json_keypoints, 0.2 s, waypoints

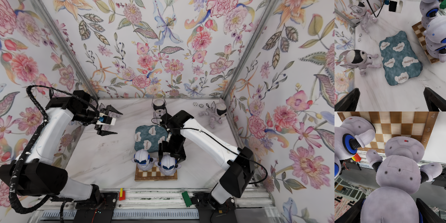R 141 -61 196, -42 27 -87, -6 -96 -27, 78. L 300 194 282, 16 -76 -64, -87 20 -46, 96. Camera -52 -59 796, 64 0 -77, 0 -100 0
{"right": {"points": [191.4, -94.2, 299.4, 144.4, -14.4, 208.9, 138.1, -108.1, 182.2]}, "left": {"points": [281.1, 284.5, 358.6, 249.6, 205.5, 255.9, 350.3, 182.0, 308.8]}}

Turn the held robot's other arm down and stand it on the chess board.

{"right": {"points": [189.8, -95.9, 300.7, 140.8, -37.3, 203.8, 136.9, -92.3, 189.3]}, "left": {"points": [281.1, 283.4, 358.5, 249.7, 205.3, 255.1, 349.9, 180.7, 308.6]}}
